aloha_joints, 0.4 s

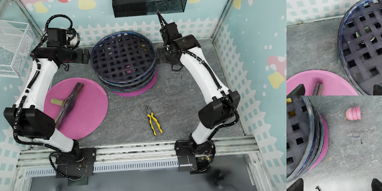R joints 22 96 103 -69 10 26, 378 -192 258, 49 -1 -87, -14 -99 -6, 91. L joints -7 94 95 -50 2 4, 439 247 260, 64 -11 -76, -19 -98 -1, 91. Camera -139 -50 899, 46 -1 -89, -6 -100 -2
[-0.128, 1.644, 1.661, -0.871, 0.036, 0.074, 0.98, 0.379, 1.667, 1.794, -1.211, 0.180, 0.461, 0.98]

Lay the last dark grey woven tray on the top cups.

[-0.118, 1.644, 1.643, -0.881, 0.037, 0.059, 0.99, 0.368, 1.662, 1.765, -1.222, 0.245, 0.454, 0.99]
